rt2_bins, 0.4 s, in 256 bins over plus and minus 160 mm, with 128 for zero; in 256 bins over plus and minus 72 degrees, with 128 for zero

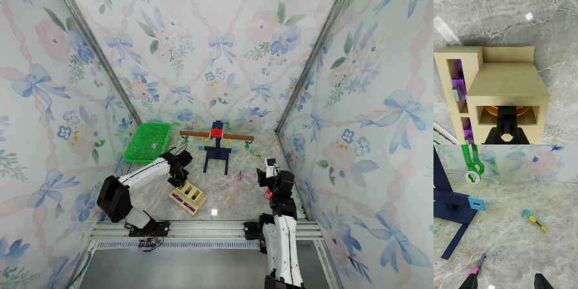R 248 -299 225, 90 15 -42, 17 -99 0, 47. L 220 152 110, -1 0 -100, 82 -57 -1, 16. Camera -121 -56 898, 63 0 -78, 0 -100 0

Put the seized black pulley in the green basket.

0 128 128 128 128 128 128 127 128 128 135 128 128 128 252
